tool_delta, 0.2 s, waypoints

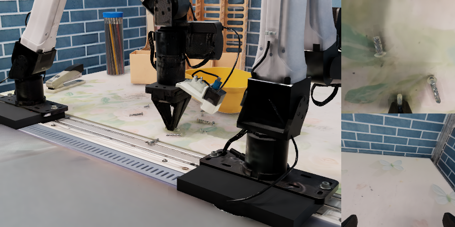R 392 174 849, 70 18 69, 71 -15 -68, 94. L 1 283 839, 1 100 0, -50 1 -87, 3. Camera 296, 0 30 96, 100 0 0

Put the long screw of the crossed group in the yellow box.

R500500500 L500499493499501500497
